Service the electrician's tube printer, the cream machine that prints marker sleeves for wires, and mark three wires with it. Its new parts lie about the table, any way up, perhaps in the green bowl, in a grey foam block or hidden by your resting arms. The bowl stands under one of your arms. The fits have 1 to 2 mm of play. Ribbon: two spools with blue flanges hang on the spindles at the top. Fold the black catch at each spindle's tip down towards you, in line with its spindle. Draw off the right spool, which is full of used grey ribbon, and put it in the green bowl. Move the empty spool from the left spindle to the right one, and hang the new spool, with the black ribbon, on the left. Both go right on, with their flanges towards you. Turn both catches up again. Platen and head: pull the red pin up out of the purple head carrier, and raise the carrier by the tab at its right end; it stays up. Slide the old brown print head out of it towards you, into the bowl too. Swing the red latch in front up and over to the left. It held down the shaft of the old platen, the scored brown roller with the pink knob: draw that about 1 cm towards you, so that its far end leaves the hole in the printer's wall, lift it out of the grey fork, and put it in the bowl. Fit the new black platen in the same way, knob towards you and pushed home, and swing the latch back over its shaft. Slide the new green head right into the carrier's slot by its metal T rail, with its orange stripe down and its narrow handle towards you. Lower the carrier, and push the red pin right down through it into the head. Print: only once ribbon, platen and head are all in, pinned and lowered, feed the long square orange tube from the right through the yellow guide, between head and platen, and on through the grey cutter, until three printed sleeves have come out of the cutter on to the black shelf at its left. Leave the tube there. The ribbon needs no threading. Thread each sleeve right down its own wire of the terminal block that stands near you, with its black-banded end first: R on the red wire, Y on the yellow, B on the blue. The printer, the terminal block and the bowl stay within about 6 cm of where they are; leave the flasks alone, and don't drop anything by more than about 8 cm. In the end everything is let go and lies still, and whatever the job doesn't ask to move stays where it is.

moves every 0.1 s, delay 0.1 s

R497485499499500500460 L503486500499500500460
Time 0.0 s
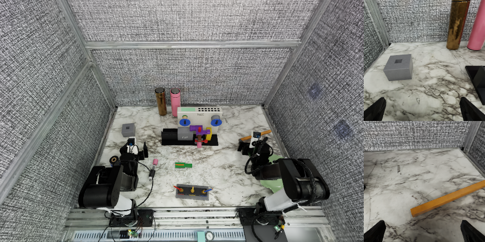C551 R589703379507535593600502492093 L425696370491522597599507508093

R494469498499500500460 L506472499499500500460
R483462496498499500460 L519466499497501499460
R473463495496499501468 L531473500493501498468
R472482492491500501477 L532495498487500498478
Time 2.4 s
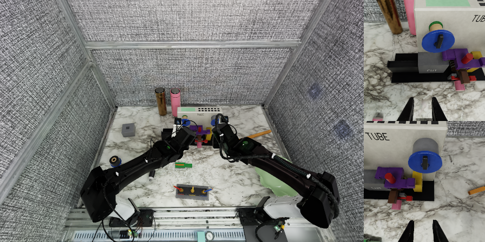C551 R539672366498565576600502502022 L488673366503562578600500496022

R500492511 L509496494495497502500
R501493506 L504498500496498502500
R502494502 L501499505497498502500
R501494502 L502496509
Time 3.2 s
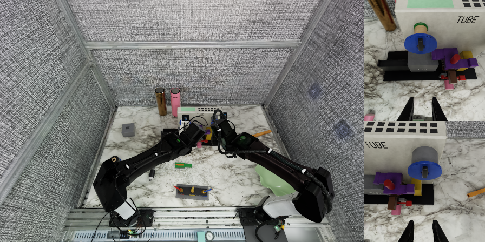C551 R539670370499566575600501500022 L495671367502567574600500497022

L501496509
L500496506
L499497504
L498496502
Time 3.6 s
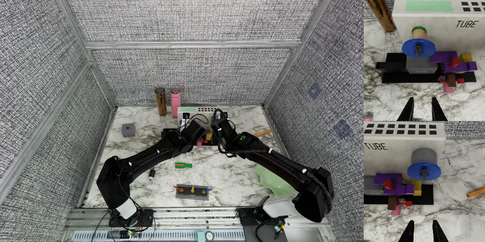C551 R539670369500566575600501499022 L496671369502567574600500497022

L498496502
L498496502
L498496502
L498497502
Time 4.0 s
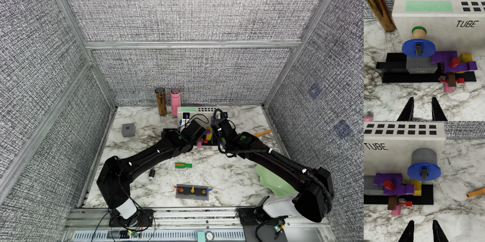C551 R539670370500566575600501499022 L496671370502567574600500497022

L498499501
hold
hold
hold
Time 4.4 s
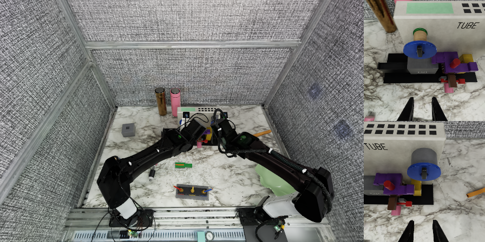C551 R539670370500566575600501499022 L496670370501568574600501497022

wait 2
R499500513 L500499513500501499500
R498499526501499500500 L501499526
R498500533 L501500534
R497499531502497501500 L503501531
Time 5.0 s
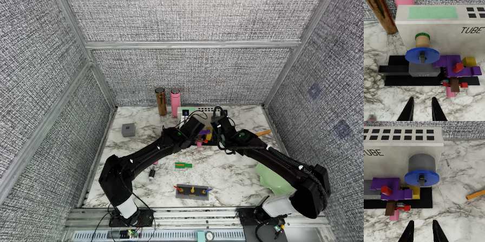C551 R540670374502566575600500497022 L495670375500568573600501499022

R495498525502497501500 L505500524501503499500
R495496520502497501500 L505498519502503499500
R494496517502497501500 L506497517502502498500
R495497514501498501500 L505497515502501498500
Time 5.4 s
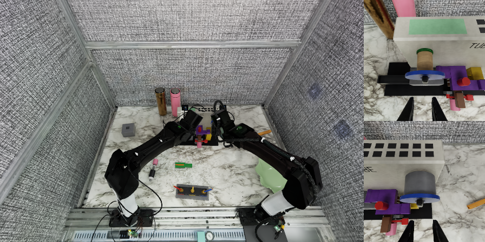C551 R540670382502566575600500497022 L494671382500568573600502498022

R496499512 L505498513502501498500
R496499508 L504498509
R497500507 L504498508
R496499507 L504497509
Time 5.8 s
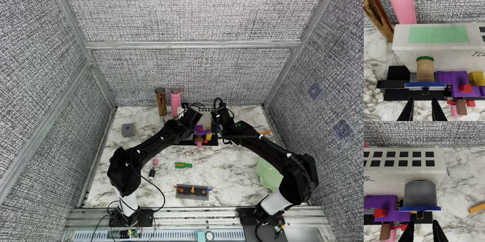C551 R540670385502566575600500497022 L494672386499568573600503498022

R496499509 L504497510502500497500
R496499509 L504498510501500497500
R496499507 L504499508
R496499505 L505499505
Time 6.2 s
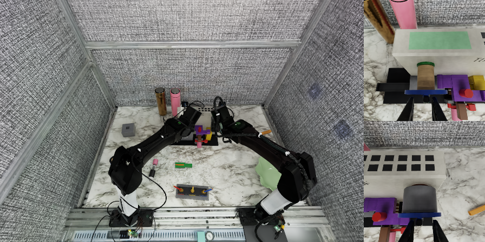C551 R541671387502566575600500497022 L494671388500568573600502499022

R496498503 L504499502
R496498502 L504499502
R496498502 L504499502
R496498502 L504499502
R497499502 L504498502
R498499501 L503499502
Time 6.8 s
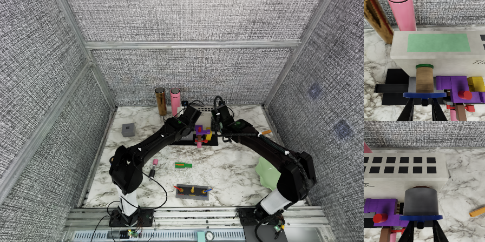C551 R540670388501566575600501498022 L494671389500568573600501498022

L502499501
hold
hold
hold
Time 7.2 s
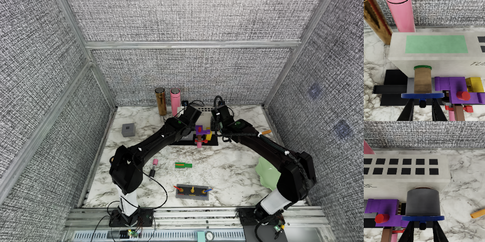C551 R539670388500565576600501499022 L495671389501568574600500498022

R500501500500501500478 L500499500501500500478
R500501500500501500478 L500500500501500500478
R500501500500501500492 L500500500501500500493
R500501500500501500493 L500500500501500500493
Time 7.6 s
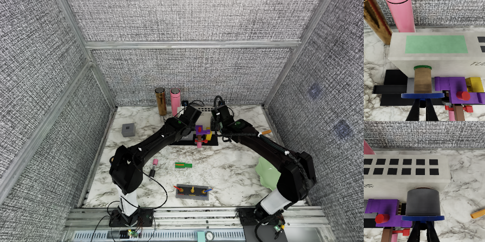C551 R539670388500565576600501499008 L495671389501568574600500498008

R500501500500501500493 L500500500501500500493
R500501500500500500493
R500501499508501500493 L500500499508500500493
R500501497516501500493 L500500498516500500493
R501501497523501500493 L499500497522499499493
R502500497525501500493 L499500497524499499493
R502501497525502500493 L500500497524499499493
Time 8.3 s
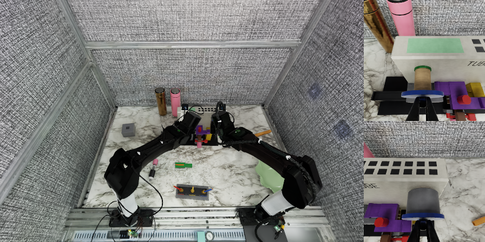C551 R539670388500552585600501499008 L495671388501554584600501498008

R502501497525501500493 L500500497524499499493
R502501497526501500493 L499500497524499499493
R502501497526502500493 L499501497524499499493
R501502497526501500493 L499501497525499499493
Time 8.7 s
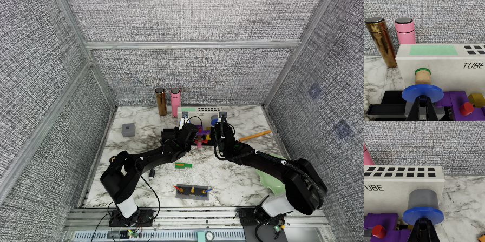C551 R539670387500528596600501499008 L495671387501530595600501498008

R501502497526501500493 L499501497525499499493
R502502497526501500493 L499502497525499499493
R501502497525501500493 L499502497525499499493
R502501498518501500493 L499501498517500499493
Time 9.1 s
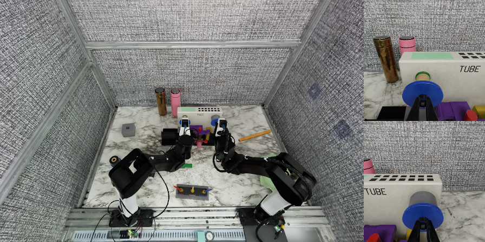C551 R539670386502501600600501498008 L495671386501504600600501499008

R502500499510500499493 L499500499510500499493
R501500500503500499493 L499500499503500500493
hold
hold
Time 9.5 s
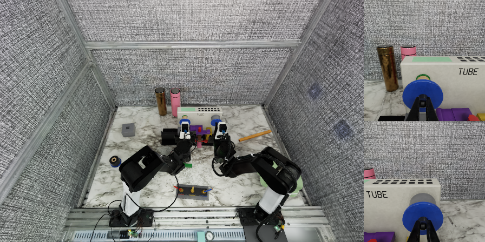C551 R539671385502489599600502498008 L495671386501492600600501499008

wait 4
R501501500500499499514 L499501500501500499514
R501501500500499499506 L499501500501500499506
hold
R498502499 L501504502
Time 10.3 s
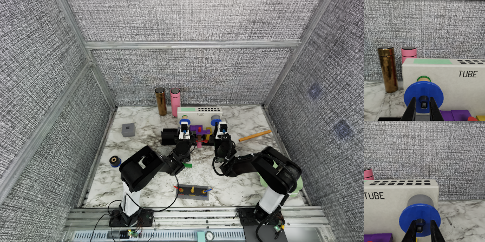C551 R540670386502489599600501498015 L494670386501490599600499499015

R499502498 L501506502497500503500
R499502498 L502507502497500503500
R499502498 L501506502497500503500
R499497499495500500500 L501500502493500502500
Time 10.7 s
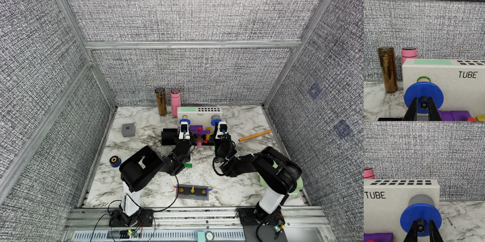C551 R540671386502489599600501498014 L494671386501490600600499499014

R499492501490500501500 L501494503489500501500
R500486502486500501500 L501485503486500500500
R500480503485501503500 L501473503486500497500
R500483503483501502500 L500473502485500497500
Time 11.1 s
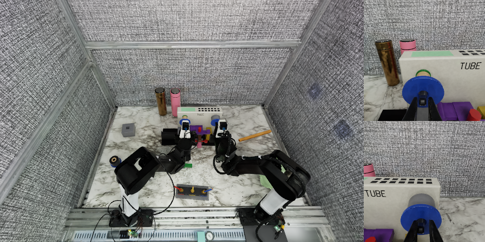C551 R540668386501497600600500499014 L495671387501502600600503499014

R500492502480500500500 L500482501483501499500
R501502500483500499500 L499493499486501500500
R502505499488500499500 L499499498491501501500
R503507499492501499500 L500500497495501500500
